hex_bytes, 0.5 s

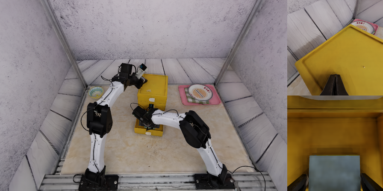R 35 842 500, 11 87 47, 98 -3 -17, 84. L 4 636 701, 70 48 52, 59 1 -80, 0. Camera 872, -1 75 66, 100 1 0

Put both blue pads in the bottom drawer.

9188734AF77D8F085A078802803802800800800FFF
